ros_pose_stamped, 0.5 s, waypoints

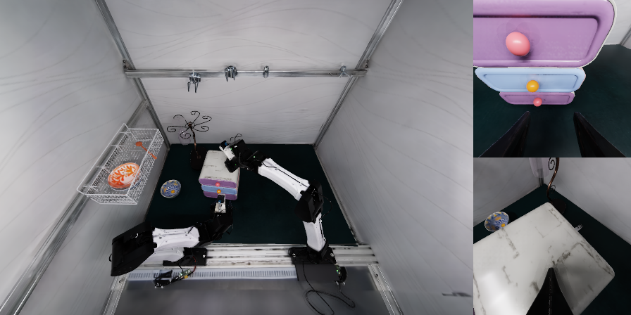R 404 106 240, 51 52 -68, 71 -70 0, 0. L 230 127 118, 93 -13 -35, -14 -99 -1, 60. Camera -111 63 903, 64 -1 -77, -1 -100 0
right_pose: {position: {x: 0.4035, y: 0.1062, z: 0.2401}, orientation: {x: -0.846, y: -0.355, z: -0.367, w: 0.154}}
right_gripper: {position: 0.0000}
left_pose: {position: {x: 0.2297, y: 0.1267, z: 0.1184}, orientation: {x: 0.820, y: -0.060, z: 0.569, w: 0.035}}
left_gripper: {position: 0.0601}

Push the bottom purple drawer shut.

right_pose: {position: {x: 0.3978, y: 0.1014, z: 0.2677}, orientation: {x: -0.851, y: -0.357, z: -0.355, w: 0.150}}
left_pose: {position: {x: 0.2298, y: 0.1260, z: 0.1191}, orientation: {x: 0.819, y: -0.059, z: 0.570, w: 0.038}}
left_gripper: {position: 0.0603}
